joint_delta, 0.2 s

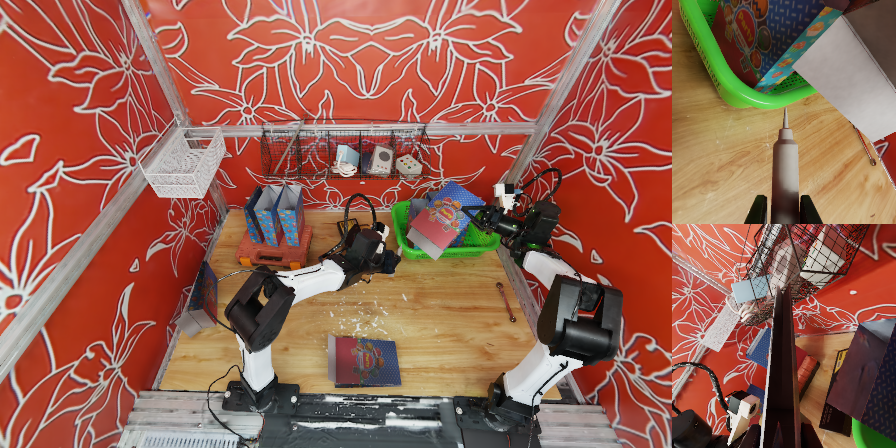R joints -14 101 68 29 -73 51, 457 -254 290, 53 85 -1, 48 -32 -82, 24. L joints -42 103 67 3 10 -35, 367 -58 159, 51 -69 -52, -40 -72 57, 17. Camera -151 72 881, 67 6 -74, 7 -100 -2

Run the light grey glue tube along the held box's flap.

R500500500500500500496 L493514522534471499495
